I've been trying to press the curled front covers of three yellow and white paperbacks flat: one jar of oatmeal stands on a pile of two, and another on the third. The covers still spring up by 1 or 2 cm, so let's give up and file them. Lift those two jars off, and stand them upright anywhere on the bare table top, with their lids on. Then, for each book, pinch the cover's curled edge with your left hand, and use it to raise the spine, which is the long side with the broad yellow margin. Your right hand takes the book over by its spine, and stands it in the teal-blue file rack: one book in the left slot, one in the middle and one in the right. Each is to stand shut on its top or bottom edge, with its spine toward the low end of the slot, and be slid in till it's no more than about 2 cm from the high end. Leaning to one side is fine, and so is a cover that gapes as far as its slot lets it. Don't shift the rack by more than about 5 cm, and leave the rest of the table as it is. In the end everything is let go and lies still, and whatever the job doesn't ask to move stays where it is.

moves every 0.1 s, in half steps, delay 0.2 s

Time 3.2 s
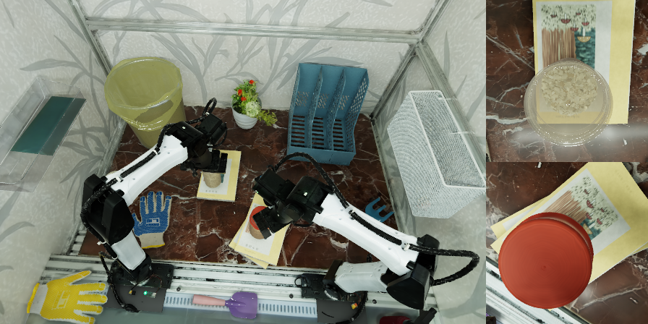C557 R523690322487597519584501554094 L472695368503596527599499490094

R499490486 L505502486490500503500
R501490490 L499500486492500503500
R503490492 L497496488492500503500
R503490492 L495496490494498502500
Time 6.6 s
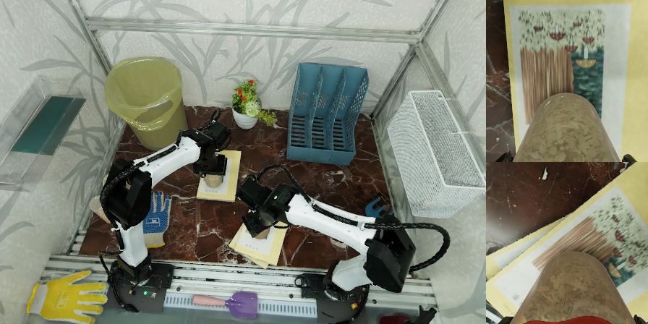C557 R514709327488598518584500554072 L474715376503598522599499490064

R504434500 L492436497
R533428508504504498490 L490430475498504500490
R557428516508512499490 L491432458502508500490
R585444518512516499490 L488448437502512498490
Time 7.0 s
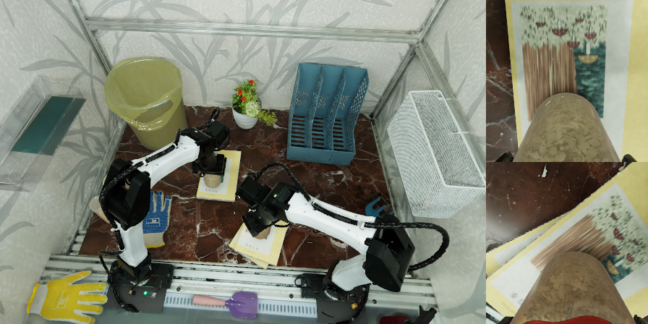C557 R514707327489598517584500555072 L473713376502598520599500489064

R573454511512512499490 L486454445504510498490
R573468513512514499490 L490460443504510498490
R577478517510516499490 L492466440506510498490
R590482524510520499490 L491472430506510498490
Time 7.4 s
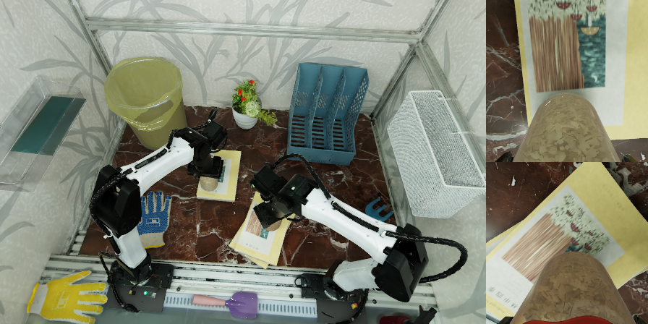C557 R524700331490597521588498548072 L471708369503598519599500486064

R567478520512514499490 L495470448506508496490
R563480518512512501490 L493470452508506495490
R565488520510514501490 L491476449508504495490
R580492527510520503490 L488482435506504496490
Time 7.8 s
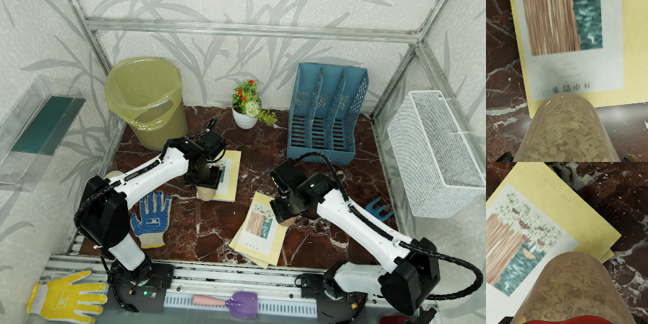C557 R536700335494597525592496538072 L470707359503598518598500480064

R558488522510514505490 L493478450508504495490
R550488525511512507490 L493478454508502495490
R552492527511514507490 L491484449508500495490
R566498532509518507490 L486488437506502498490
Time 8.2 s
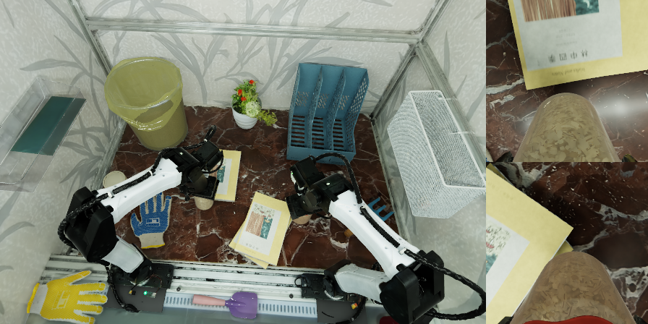C557 R549703338499597526596494527072 L468707350504598518597500476064

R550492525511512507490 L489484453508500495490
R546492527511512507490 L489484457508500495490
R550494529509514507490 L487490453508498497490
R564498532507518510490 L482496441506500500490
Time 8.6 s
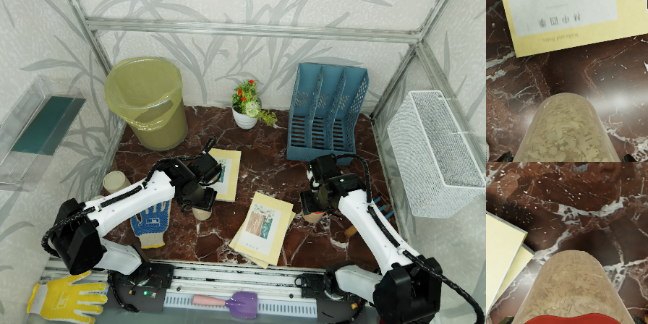C557 R560705341502597525599494516071 L467707341506598518596499473064

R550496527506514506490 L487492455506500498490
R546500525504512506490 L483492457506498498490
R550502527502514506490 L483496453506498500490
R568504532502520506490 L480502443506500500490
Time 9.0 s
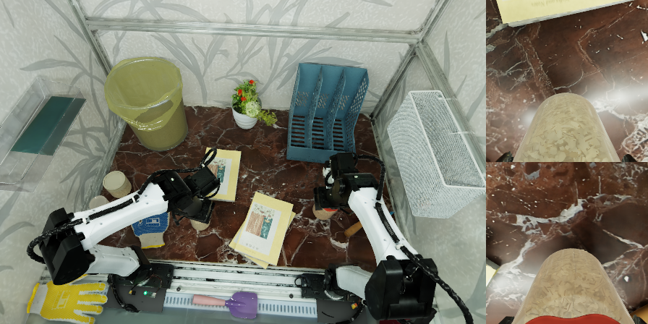C557 R571707344503597525600496504071 L466708332507598518596498471064

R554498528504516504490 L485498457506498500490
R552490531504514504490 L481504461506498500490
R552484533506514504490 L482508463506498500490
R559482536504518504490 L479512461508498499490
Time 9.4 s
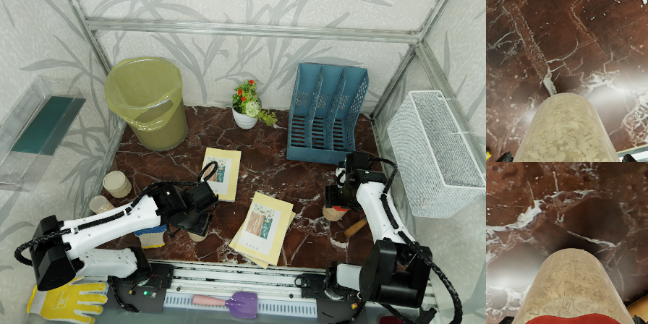C557 R582712345504598520600497492071 L464710324508598517595498468064

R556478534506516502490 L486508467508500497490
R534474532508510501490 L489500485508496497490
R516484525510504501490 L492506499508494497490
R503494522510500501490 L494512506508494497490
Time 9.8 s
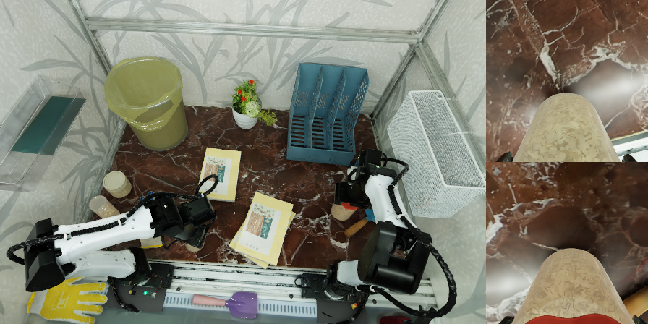C557 R591714347505599516598498483071 L462713316507598516594499465064

R499500520510500501490 L494518506508496497490
R499506514508500501490 L501514508508496495490
R497506510506500504490 L503508510510498495490
R497504510506500502490 L505506512510498495490
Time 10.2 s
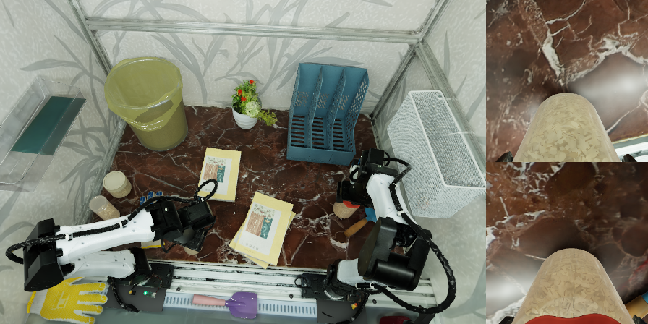C557 R592715349506598517598498482071 L461717315505599516594500467064

R497508510506500502490 L503508510508498495490
R497514510506500502490 L503508510508498497490
R497516512506500502490 L503506508508498497490
R497516512 L501506508508498497490
